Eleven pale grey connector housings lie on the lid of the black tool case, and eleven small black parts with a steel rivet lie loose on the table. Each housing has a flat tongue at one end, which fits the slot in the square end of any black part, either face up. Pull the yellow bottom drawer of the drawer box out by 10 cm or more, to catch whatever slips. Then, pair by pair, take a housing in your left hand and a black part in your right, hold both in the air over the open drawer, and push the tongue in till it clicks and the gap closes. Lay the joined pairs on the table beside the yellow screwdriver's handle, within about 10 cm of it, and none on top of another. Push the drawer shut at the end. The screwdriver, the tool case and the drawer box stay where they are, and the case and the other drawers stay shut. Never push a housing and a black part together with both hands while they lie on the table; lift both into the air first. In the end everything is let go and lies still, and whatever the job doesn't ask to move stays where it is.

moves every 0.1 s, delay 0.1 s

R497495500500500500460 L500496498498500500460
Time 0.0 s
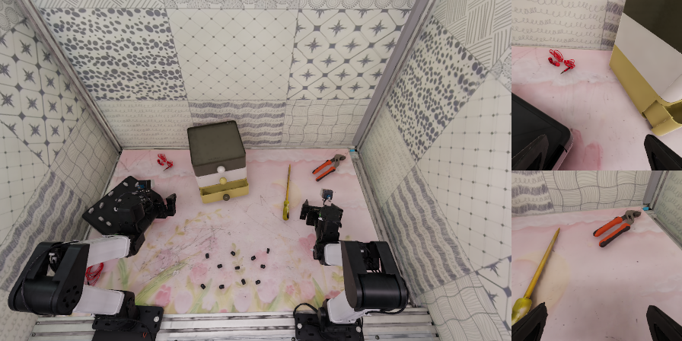C553 R563707366512541590599501487093 L416702371514541590599488491093

R494491500500499500460 L500493496496500501460
R478485500500496500474 L500482489489500502460
R462478501502493500494 L500471485484501503473
R443480502502489500500 L503447488485502504482
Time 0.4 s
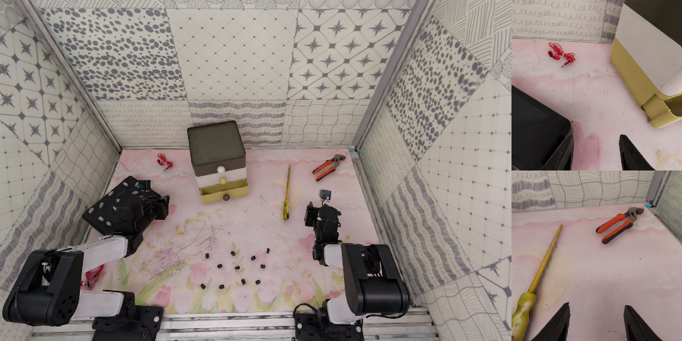C553 R559707365509543590599501490050 L416699369514546588599488491038

R437485502502489501500 L506438489486503504495
R434491501501489501500 L513436494486505505500
R434494501502490501500 L517435498487506506500
R435497502502492501500 L530441510489509506500
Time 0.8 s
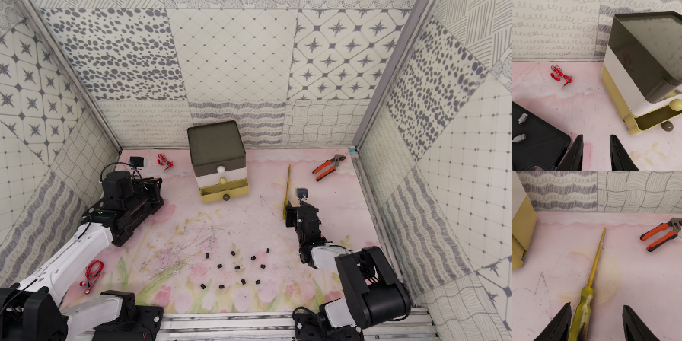C553 R537703364493542590600500508049 L419672371516550585599489488027

R435500502501493501500 L540449521490511507500
R435498504503494502500 L550478529488513508500
R435496505504495502500 L555498533487513508500
R434498506504496502500 L558513533486513509500
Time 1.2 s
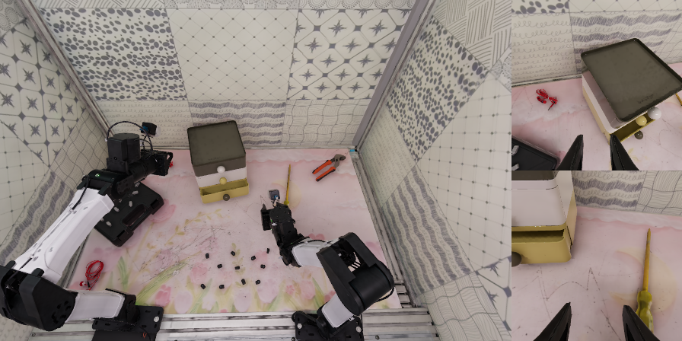C553 R513706363481544588598499522049 L434653381525555580597492476027

R434499506504497503500 L559516534487512509500
R435500509505499504500 L559515533490512509500
R436503510505500504500 L558514531491511509500
R447506512504502504500 L550512526493509508500
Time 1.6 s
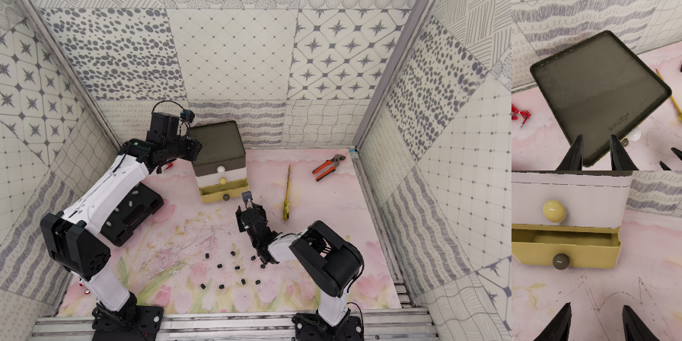C553 R491709364474543586595498530049 L456657394531566569593495463027

R457508513504504504500 L543511522495507507500
R475506513504505503500 L527511512495505506500
R486505512503506503500 L516509507496503505500
R494500508503505503500 L506507502497502504500
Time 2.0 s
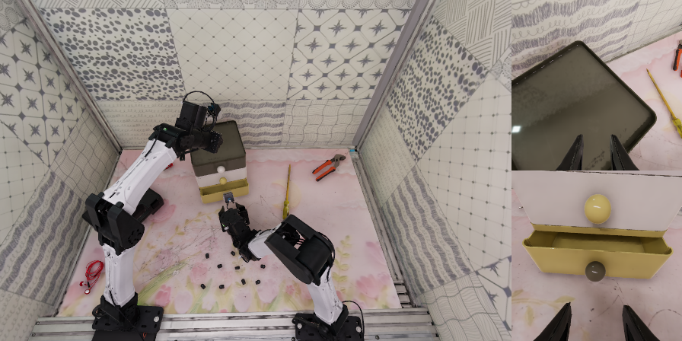C553 R477714366473542587595497531049 L470660402534570563589497455027

R496495506503504504500 L501506499498501503500
R496494504503503504500 L500505498498501503500
R496494503503502503500 L501504500
R495495503502502503500 L501503500
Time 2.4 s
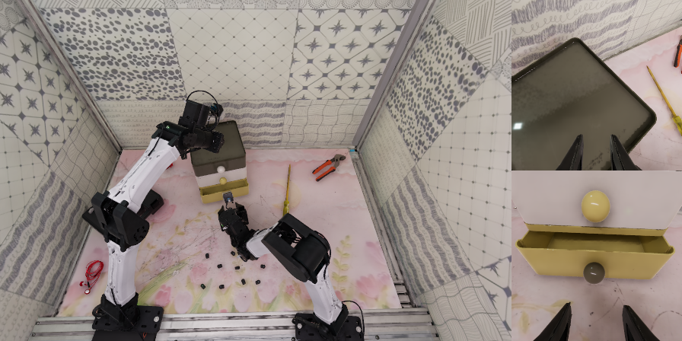C553 R477715368475541588596497528049 L471661402533572561589497455027

R495495503502502503500 L501503501
R496496502502502503500 L501503501
R498498501 L501502501
hold
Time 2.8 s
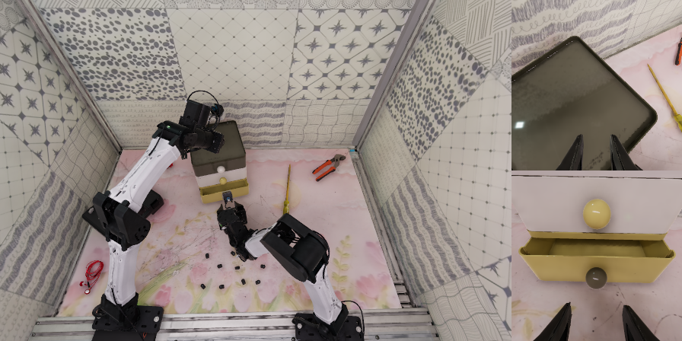C553 R476713368475539589596499527049 L471661402533572561589498454027

hold
hold
hold
R497504507 L500510503501499499500
R495508514 L500521504
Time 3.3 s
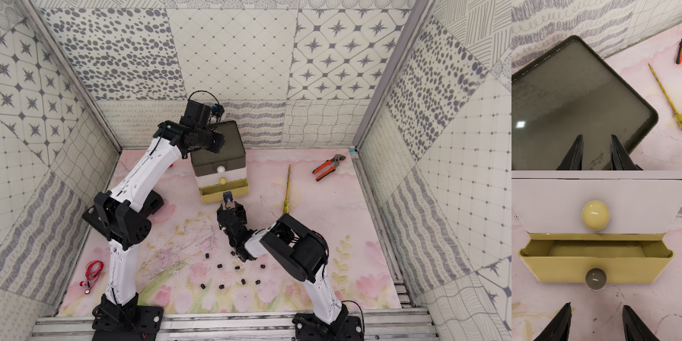C553 R476713368476538589597500526049 L471662402532573561589499454027

R496508513 L500521504
R498509515 L498509503503499498500
R499507517 L499493506507499496500
R498507520 L498493505507499496500
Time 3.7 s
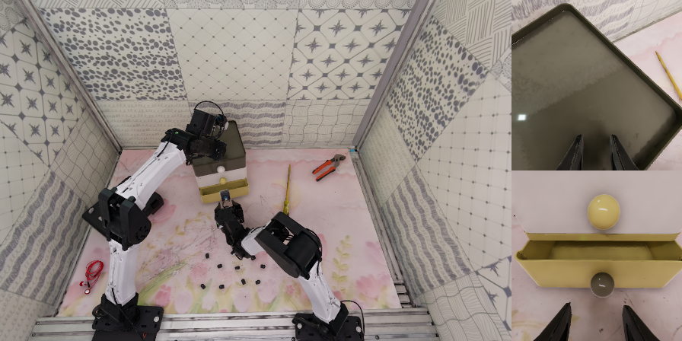C553 R473716372476538589597500526049 L471674403530576557589499454027

R498507517 L497492503506499497500
R499506510499498498500 L497492502504499498500
R499506508499497498500 L497495501503499498500
R500506508499497498500 L496497500502499498500
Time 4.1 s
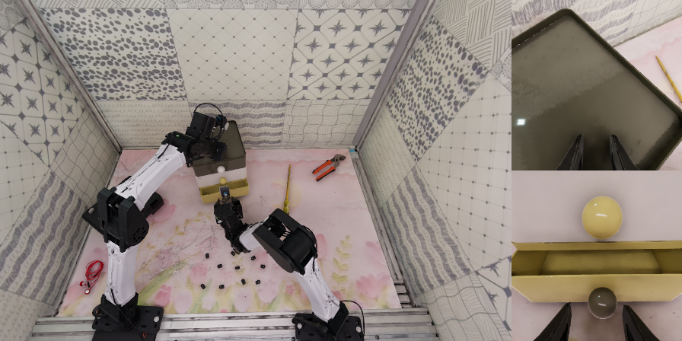C553 R472717376476537590597501525049 L472674404531574560589499454027

R501507510499498497500 L496498500502499498500
R501508510499498497500 L496500499
R500507510499498497500 L496502498
R501507508499498497500 L496503498
